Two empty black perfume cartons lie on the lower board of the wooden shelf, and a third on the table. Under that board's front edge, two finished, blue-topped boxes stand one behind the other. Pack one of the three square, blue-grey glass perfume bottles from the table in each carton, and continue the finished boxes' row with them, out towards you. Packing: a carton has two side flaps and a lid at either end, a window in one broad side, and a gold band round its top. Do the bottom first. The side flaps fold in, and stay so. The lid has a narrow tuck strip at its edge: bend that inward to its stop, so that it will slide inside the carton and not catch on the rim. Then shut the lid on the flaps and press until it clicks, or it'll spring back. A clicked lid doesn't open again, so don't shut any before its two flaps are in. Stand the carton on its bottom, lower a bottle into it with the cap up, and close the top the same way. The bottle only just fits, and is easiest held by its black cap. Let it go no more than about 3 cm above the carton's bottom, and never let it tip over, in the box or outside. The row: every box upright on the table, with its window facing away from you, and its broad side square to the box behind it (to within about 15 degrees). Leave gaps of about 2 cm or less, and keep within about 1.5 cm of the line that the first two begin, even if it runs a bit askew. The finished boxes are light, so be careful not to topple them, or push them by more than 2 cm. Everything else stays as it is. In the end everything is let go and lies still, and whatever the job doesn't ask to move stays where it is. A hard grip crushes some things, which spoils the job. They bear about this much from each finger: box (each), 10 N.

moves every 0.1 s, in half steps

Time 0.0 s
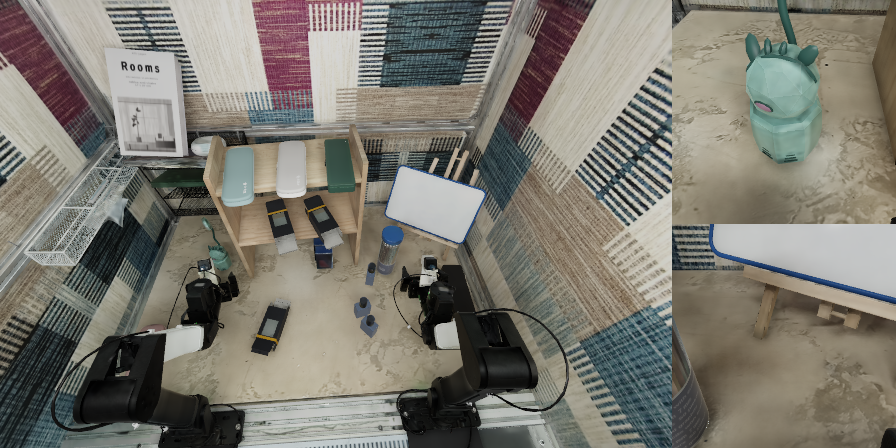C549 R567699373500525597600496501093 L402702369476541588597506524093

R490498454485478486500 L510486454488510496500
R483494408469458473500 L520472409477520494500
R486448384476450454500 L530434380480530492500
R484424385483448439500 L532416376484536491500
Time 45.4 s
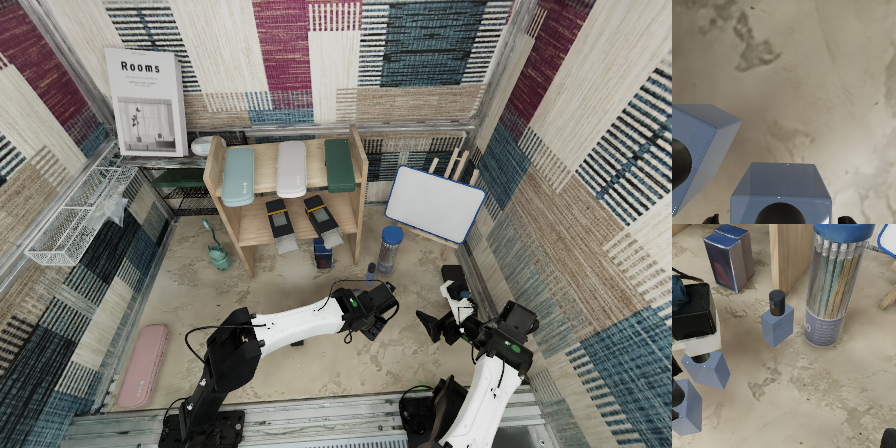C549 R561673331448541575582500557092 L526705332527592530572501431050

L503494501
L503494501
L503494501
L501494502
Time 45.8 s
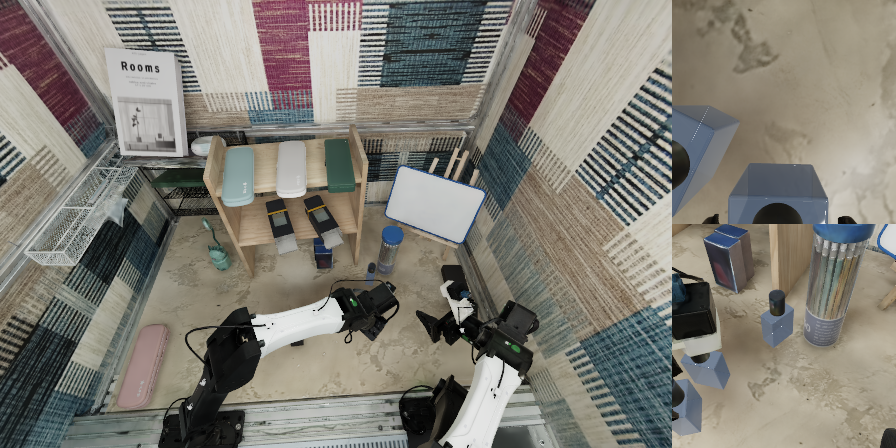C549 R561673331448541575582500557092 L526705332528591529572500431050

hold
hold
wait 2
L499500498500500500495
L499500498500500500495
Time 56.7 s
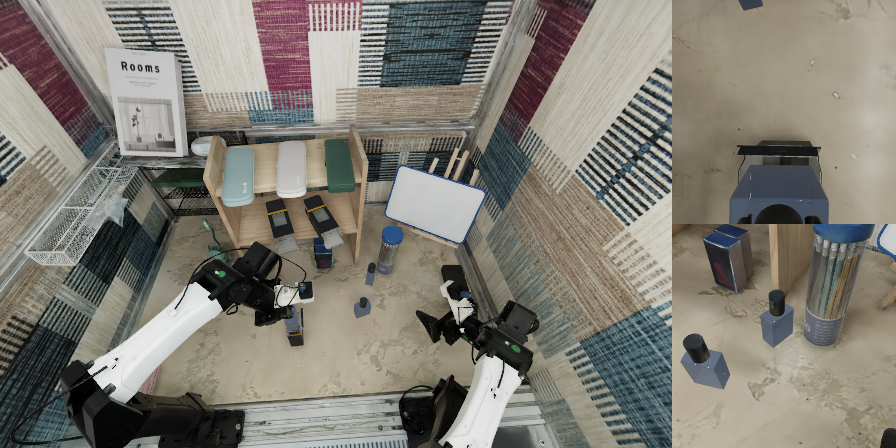C549 R561673331448541575582500557092 L471676326544589509512504401023

L499520503495498506500
L499522503493498507500
L501522504495498506500
L502526506493500507500
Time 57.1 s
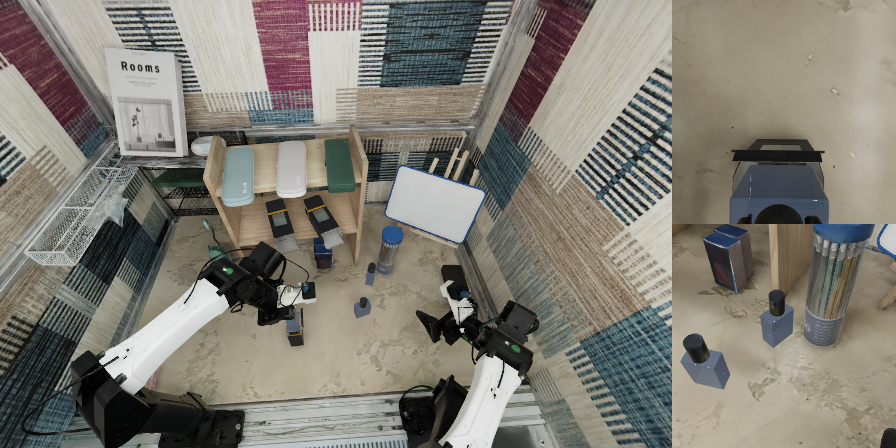C549 R561673331448541575582500557092 L471679327541591506512501401023

L501528509496498505500
L502528511
L501528509
L503528508506500498500
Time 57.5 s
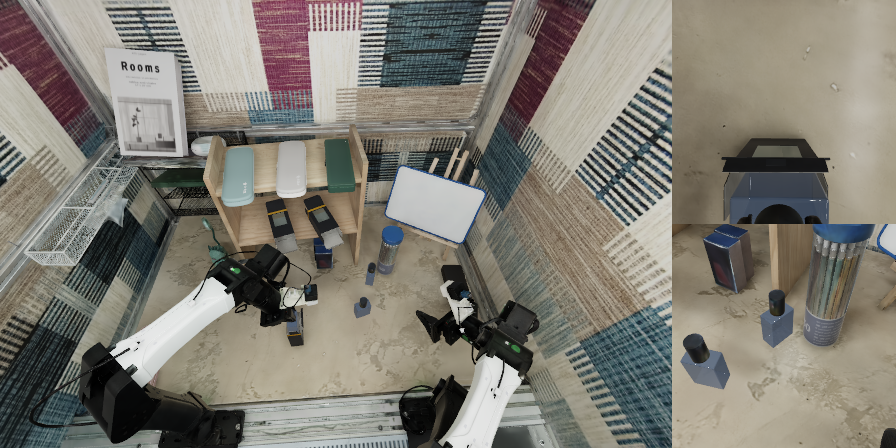C549 R561673331448541575582500557092 L471684327540592503512498401023

L502534506506500498500
L500536507508500497500
L502532511509498496500
L503530512509498496500
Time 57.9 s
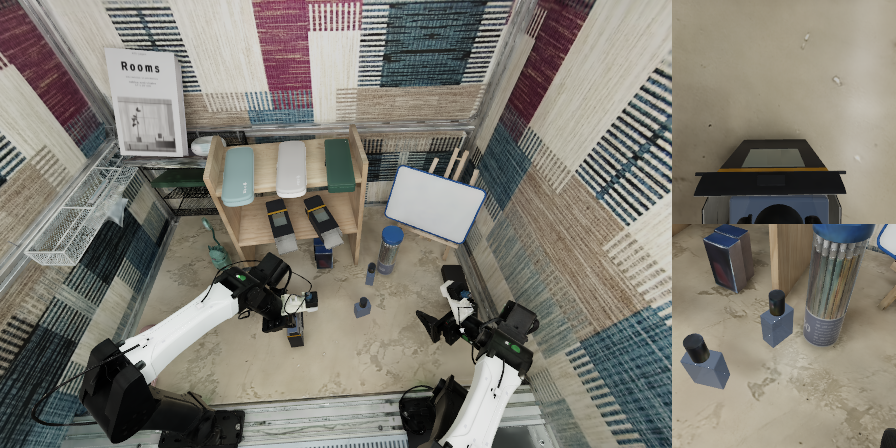C549 R561673331448541575582500557092 L471692326539592502512497401023

L503524512511500495500
L505520514511500495500
L505516514509500496500
L503510512509500496500
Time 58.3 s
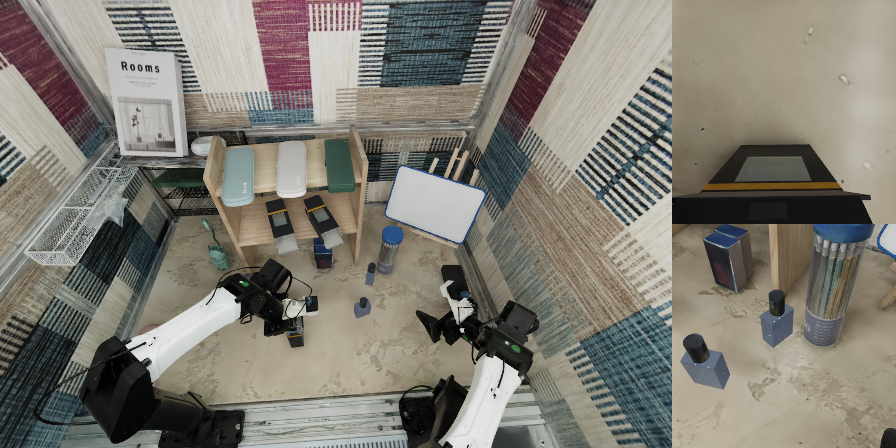C549 R561673331448541575582500557092 L471697326539592503512498401023

L502508511508500497500
L499510506
L499510506
L498512504504500499500
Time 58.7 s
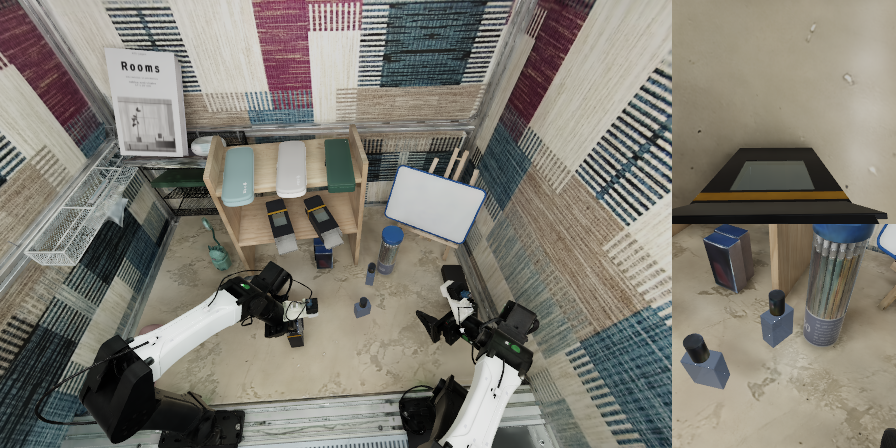C549 R561673331448541575582500557092 L471700326540592503512498401023

L499508506
L499502506
L499500506
L499498506
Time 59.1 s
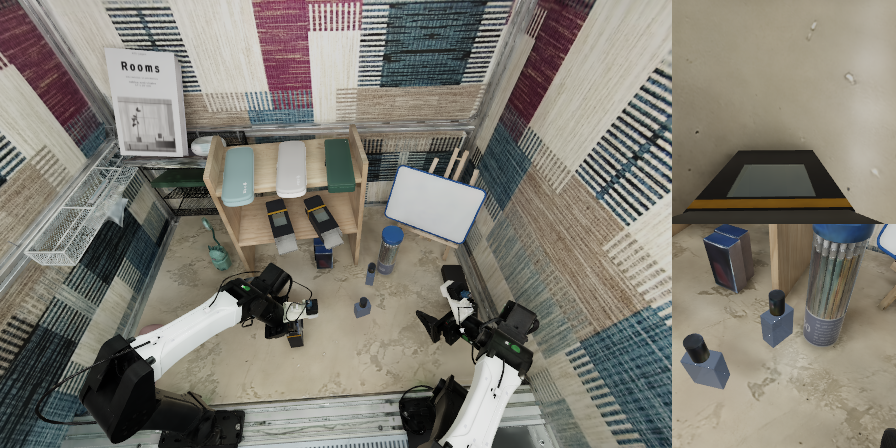C549 R561673331448541575582500557092 L471701326540592503512498401023

L499498506
L499498506
L499498506
L498498504
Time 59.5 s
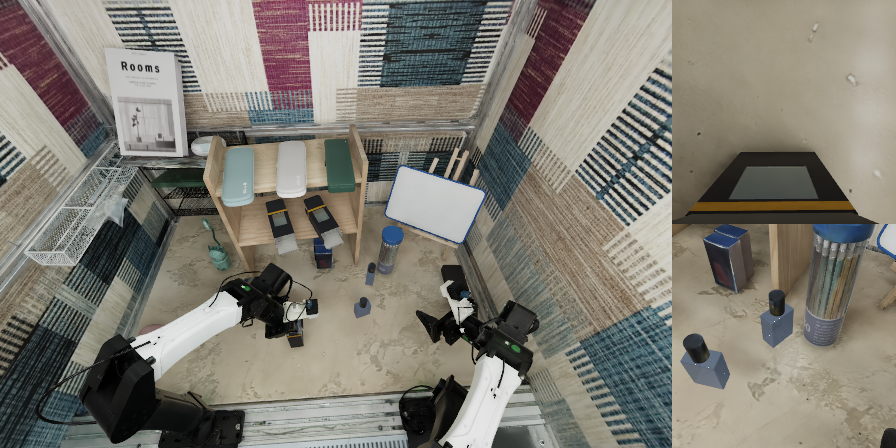C549 R561673331448541575582500557092 L471701326540591504512499401023

L498498504
L497498502
L497496502
L497496502
L498496501
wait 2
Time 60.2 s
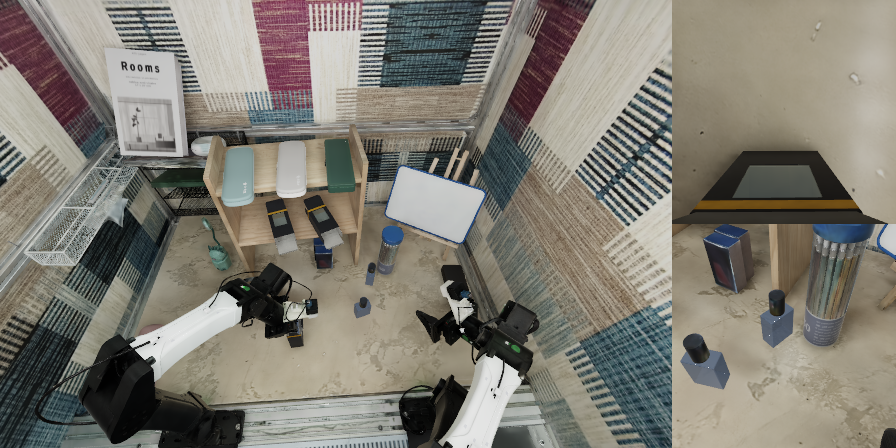C549 R561673331448541575582500557092 L471701326540592505512500401023

hold
hold
hold
hold
L500500500498500501514
